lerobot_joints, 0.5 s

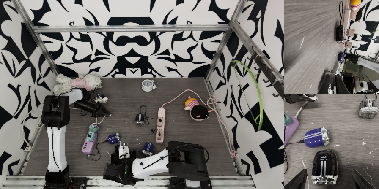R joints 87 101 51 -18 49 70, 147 33 58, 76 21 -62, 17 -98 -12, 77. L joints 0 136 97 -72 65 23, 378 141 59, -20 -90 -38, -4 -38 92, 8. Camera -132 -67 891, 63 0 -78, 0 -100 0
{"right_j1.pos": 86.9, "right_j2.pos": 101.3, "right_j3.pos": 51.4, "right_j4.pos": -17.7, "right_j5.pos": 48.7, "right_j6.pos": 69.9, "right_grip.pos": 79, "left_j1.pos": -0.3, "left_j2.pos": 136.4, "left_j3.pos": 97.3, "left_j4.pos": -72.4, "left_j5.pos": 64.6, "left_j6.pos": 23.5, "left_grip.pos": 9}

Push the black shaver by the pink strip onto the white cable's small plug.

{"right_j1.pos": 87.6, "right_j2.pos": 103.2, "right_j3.pos": 53.6, "right_j4.pos": -15.3, "right_j5.pos": 52.0, "right_j6.pos": 67.6, "right_grip.pos": 78, "left_j1.pos": -0.3, "left_j2.pos": 136.4, "left_j3.pos": 97.3, "left_j4.pos": -72.4, "left_j5.pos": 64.6, "left_j6.pos": 23.5, "left_grip.pos": 0}
